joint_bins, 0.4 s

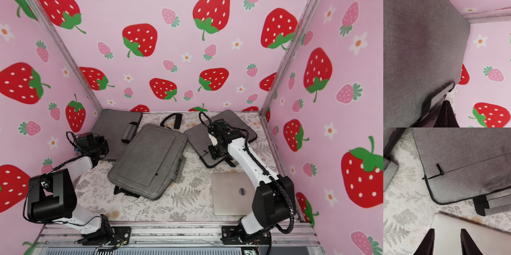R joints 19 90 77 -60 1 0, 327 -199 150, 29 9 -95, 31 -95 1, 35. L joints 15 93 49 12 2 -84, 444 419 119, 83 19 -53, 53 3 85, 0. Camera -92 -88 879, 63 1 -78, 0 -100 -2

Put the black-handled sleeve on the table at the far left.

128 128 128 128 128 128 99 112 152 179 76 129 140 0
